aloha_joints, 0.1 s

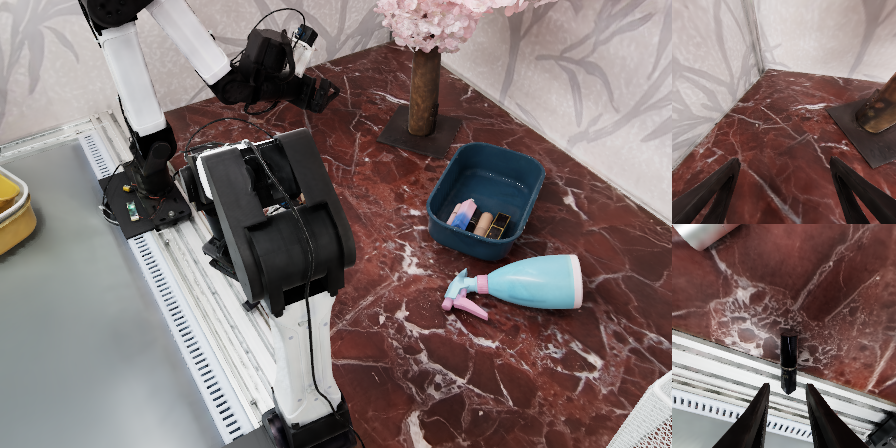R joints 85 94 58 -51 7 62, 50 -22 48, 12 4 -99, 37 -93 1, 39. L joints 0 87 23 40 -18 -7, 379 353 90, 86 30 -40, 32 -95 -3, 93. Camera -127 -553 738, 36 59 -72, 85 -52 0
[0.002, 1.526, 0.399, 0.692, -0.313, -0.119, 1.00, 1.477, 1.649, 1.015, -0.884, 0.121, 1.082, 0.42]

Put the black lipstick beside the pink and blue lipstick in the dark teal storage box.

[0.002, 1.526, 0.399, 0.692, -0.313, -0.119, 1.00, 1.478, 1.648, 1.003, -0.864, 0.152, 1.092, 0.43]
